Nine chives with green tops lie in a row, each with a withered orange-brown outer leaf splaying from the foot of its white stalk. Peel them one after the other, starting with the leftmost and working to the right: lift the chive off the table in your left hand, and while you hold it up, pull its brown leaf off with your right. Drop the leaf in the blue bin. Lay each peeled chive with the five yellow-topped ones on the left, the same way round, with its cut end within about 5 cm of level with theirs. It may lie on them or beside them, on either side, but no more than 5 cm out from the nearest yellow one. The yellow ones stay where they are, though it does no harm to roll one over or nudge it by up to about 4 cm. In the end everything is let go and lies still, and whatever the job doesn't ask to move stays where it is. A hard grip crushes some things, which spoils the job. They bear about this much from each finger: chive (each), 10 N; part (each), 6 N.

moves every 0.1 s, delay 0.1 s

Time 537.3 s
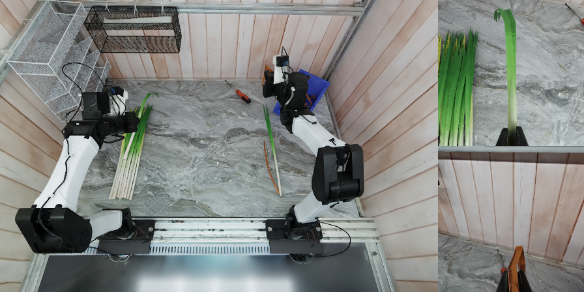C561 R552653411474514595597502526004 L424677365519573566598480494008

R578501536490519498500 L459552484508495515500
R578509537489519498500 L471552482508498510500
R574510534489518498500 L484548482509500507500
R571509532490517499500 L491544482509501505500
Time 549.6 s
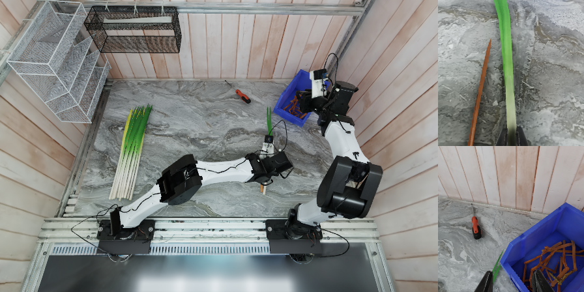C561 R574669394467538586594506534031 L550711348535574558594474476009

R422502473511469508500 L461389521502504460500
R422501472512468508500 L459401520502505461500
R422500471512468509500 L458409519503506462500
R423500470512468509500 L457410518504506462500
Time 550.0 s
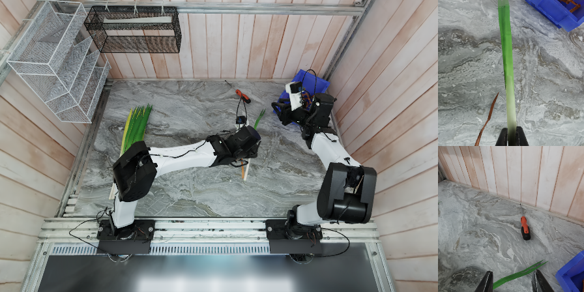C561 R549674385439529574579509561031 L528695354552570549585450482009

R424500470511469509500 L455408518505507462500
R425503470511469509500 L453408517506507463500
R425509470509469509500 L451409517507508464500
R426513469508470509500 L449413515508508465500
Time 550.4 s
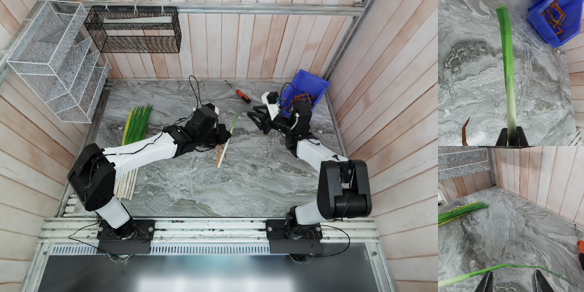C561 R525676375417517553555508583031 L506683361567560543570429489009

R428511469508470509500 L449417512508509467500
R431509469508471509500 L449420509508510468500
R441507473508475509500 L457425506510510472500
R449503478508478508500 L464430503511510475500
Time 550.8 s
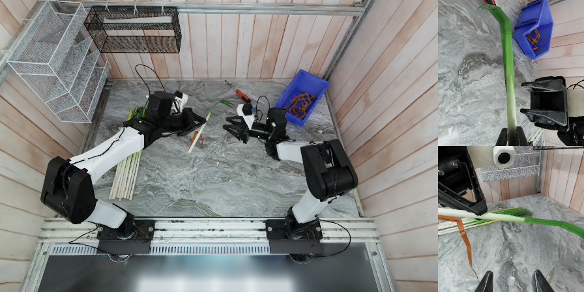C561 R502683365404509526527507596031 L484672368580545540550414496009

R464496487507484507500 L480438498513509481500
R474494492507489506500 L490444496514508485500
R486495496504493504500 L499450495515507489500
R492499499502496502500 L503453496517505492500
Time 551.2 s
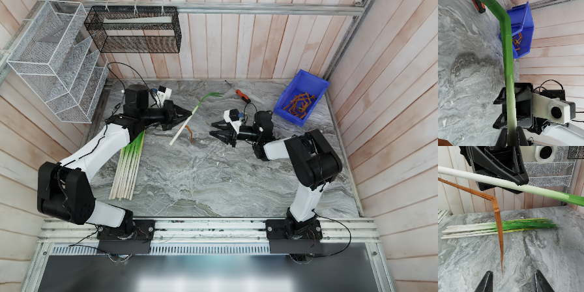C561 R493682361401502514514502599031 L477667368587535533538408498009

R495502501500497501500 L503455499517502493500
R495503502 L503456501518501495500
R495504502 L502457502518500495500
R495504502 L502458502518500495500
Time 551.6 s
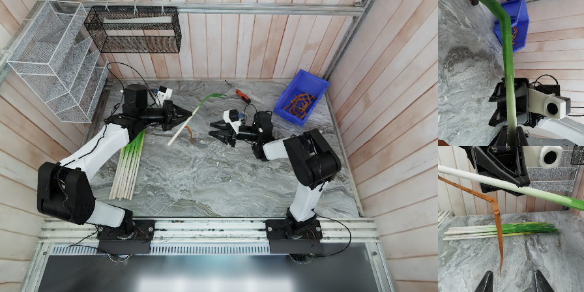C561 R492681361401501513513501599031 L477665367589533532536407497009

R496504501 L502461503517500496500
R497503500 L502470504513500497500
R498501500 L502481505509500498500
L502488505506500499500
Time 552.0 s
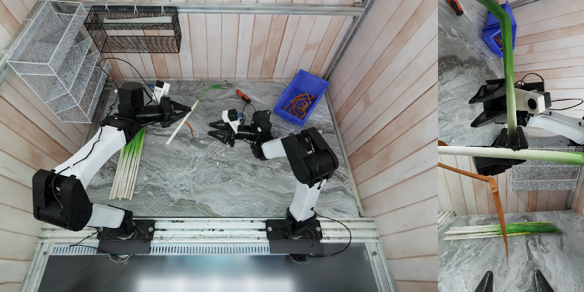C561 R491682362401502512512502599031 L477658367590527535533407487009

L501491504504499499500
L501495503
L500499502
hold
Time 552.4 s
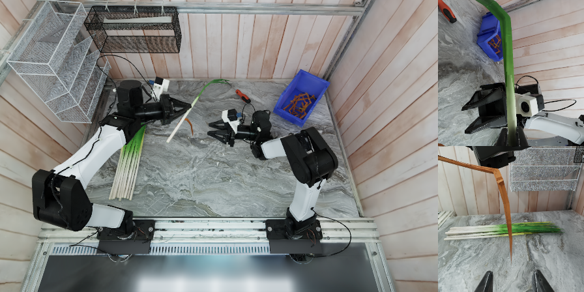C561 R491682362401502512512502599031 L478655368590524536532407483009

hold
L499502501
hold
hold
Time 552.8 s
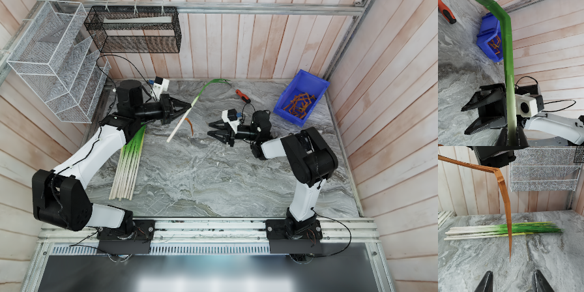C561 R491682362401501512512502599031 L478655368590524536532407483009

hold
hold
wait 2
R493501500
R487501501
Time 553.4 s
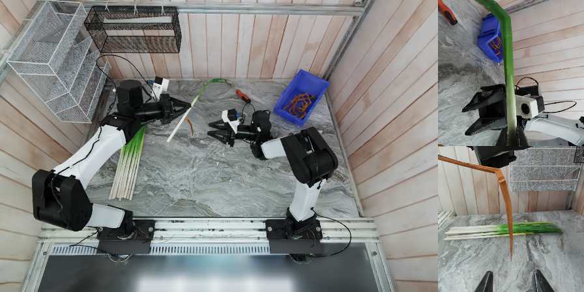C561 R491682362401501511511502599031 L477655368590524537532407483009

R469502502
R457503504
R452504507
R454505508498504499500
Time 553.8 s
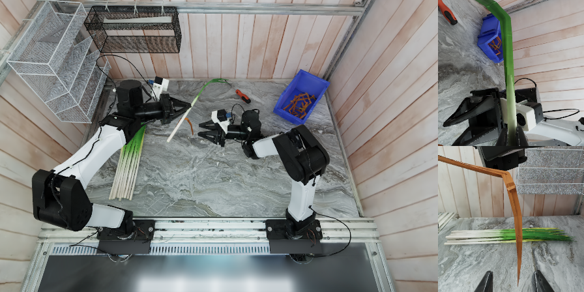C561 R477682360400500506506500600031 L477655368590524537532407483009

R469506511498506498500
R480506511498506498500
R492506510498506498500
R498505509498505498500
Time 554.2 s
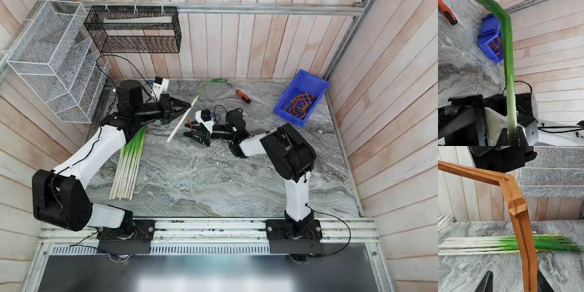C561 R468683362400501508508500600031 L477655368590524537532407483009

R500504506498503499500
R501503505499503499500
R501502504
R501502504
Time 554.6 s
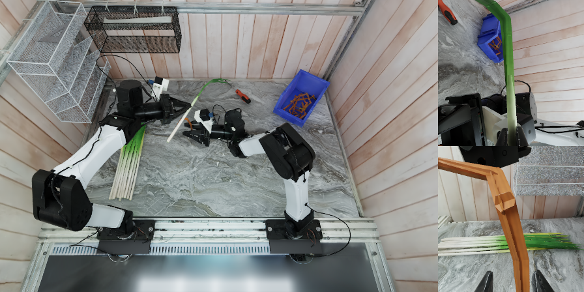C561 R468683363401501510510501599031 L477656368590525537532407484009

R501502503
R501501502
hold
hold
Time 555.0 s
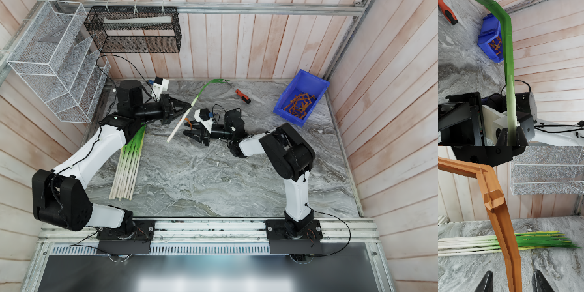C561 R468684363401502512512502599031 L477656368590525537532407484009

hold
hold
hold
R500499500500499500475
R500499500500499500475
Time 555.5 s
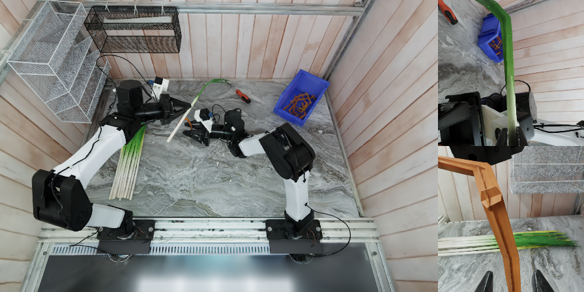C561 R468684364401502512512502599018 L477656368590525537532407484009

R500499500500499500489
hold
hold
hold
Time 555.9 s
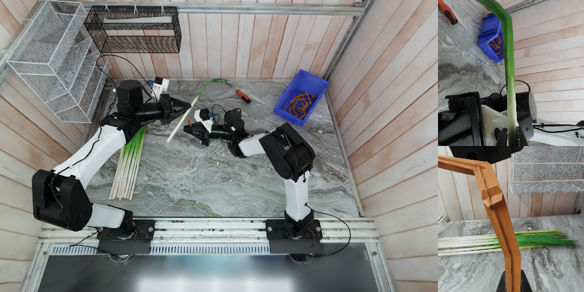C561 R468684364401503512512502599005 L477656368590525537532407484009

R501498502500501500500
R502498503500502500500
R506497508500506500500
R509496513501510501500
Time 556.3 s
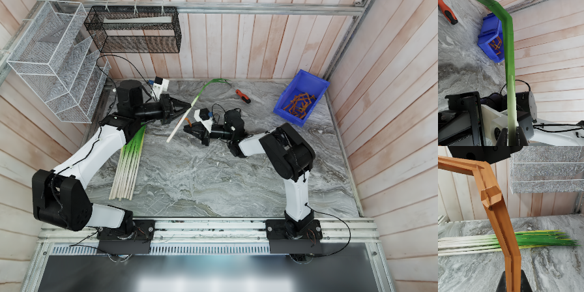C561 R468684364401503512512502599005 L477656368590525537532407484009

R515493520501515500500 L497500498
R521490525501520500500 L494500497
R530484531501526501500 L486501494501500502500
R536480534501530501500 L478502492501499504500
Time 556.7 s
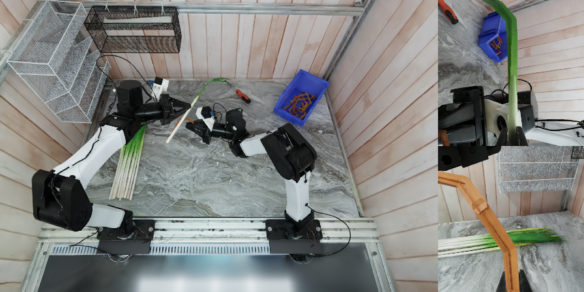C561 R472683370403503526526502597005 L476656368589525537533407484008

R545474537501534501500 L467504491503497509500
R551470538500537500500 L461509492504496514500
R563467540500537500500 L453514493505494520500
R572467541499537499500 L448515494506493525500
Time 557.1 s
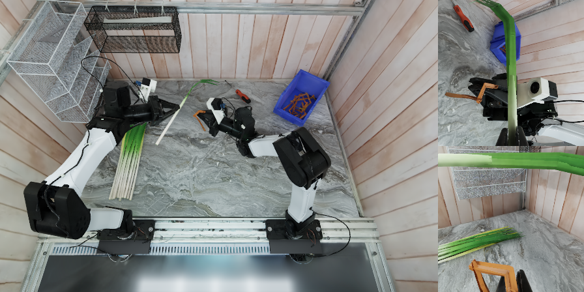C561 R485674380417503555555501583004 L464657367584533544543411484008

R581472542497534498500 L441514496508490530500
R583476540495532497500 L436514497509489533500
R583479537494528496500 L433516497509489535500
R580477536494526496500 L431518497508488536500
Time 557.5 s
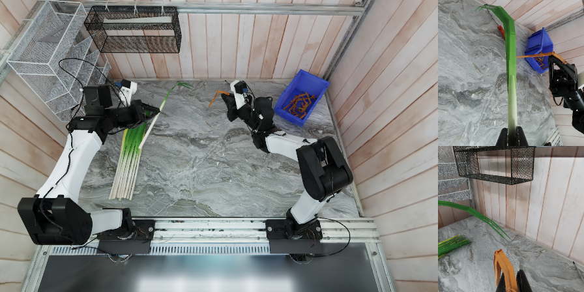C561 R511666394440507580580501560004 L445661367565550557568428485008

R579473536495524497500 L431520497507488536500
R579471534495523497500 L430520497508488537500
R579475532495522497500 L429525496507488536500
R579478532494521497500 L428532495506488535500
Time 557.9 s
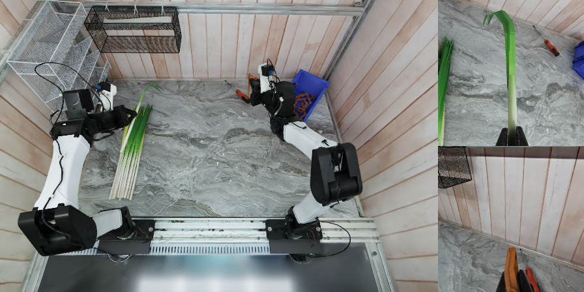C561 R538658406462513592593502538004 L423666366538561570589456491008

R579483532494521497500 L434543492505490530500
R579490534493520498500 L440549491506493526500
R579503536490520498500 L456557484506497519500
R579511536488520498500 L470559481506500513500
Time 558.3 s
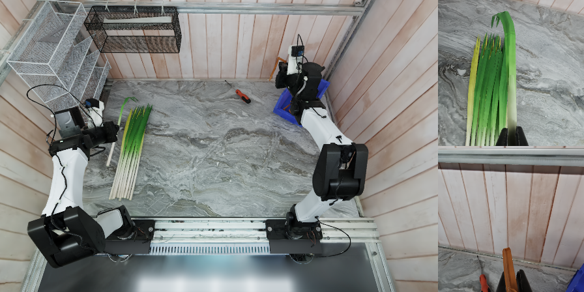C561 R565650417484517597599502516004 L405685360515567573597477501008

R576512534488519498500 L483556479506502509500
R572509531490518498500 L491550480507504507500
R564507526491516499500 L496542484508504505500
R556507523492515499500 L498536487508504505500
